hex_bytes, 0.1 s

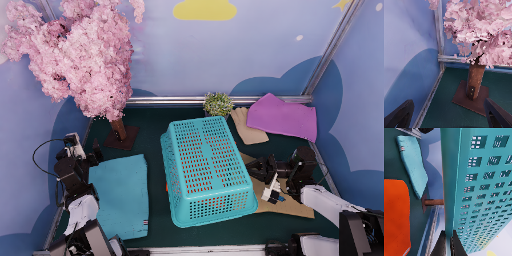R 192 653 361, -100 1 2, -1 -100 4, 8. L -391 660 462, -27 10 96, 96 2 27, 91. Camera 885, 1 77 64, 100 -2 0

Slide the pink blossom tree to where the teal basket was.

7FB7B684C80D7D57FDFFF8437C67B38567F87F1000
